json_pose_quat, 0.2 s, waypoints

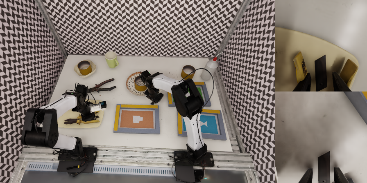R 346 -107 15, 11 -12 -99, -63 -77 2, 30. L 211 259 27, 7 -21 -98, -93 -38 2, 31. Camera -191 -28 926, 55 3 -84, 4 -100 -1
{"right": {"position": [0.346, -0.107, 0.015], "rotation": [0.037, 0.939, -0.335, 0.072], "gripper": 0.030}, "left": {"position": [0.211, 0.259, 0.027], "rotation": [0.069, 0.825, -0.554, 0.087], "gripper": 0.031}}

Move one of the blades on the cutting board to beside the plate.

{"right": {"position": [0.345, -0.106, 0.011], "rotation": [0.033, 0.939, -0.336, 0.073], "gripper": 0.032}, "left": {"position": [0.212, 0.259, 0.016], "rotation": [0.065, 0.825, -0.554, 0.088], "gripper": 0.032}}
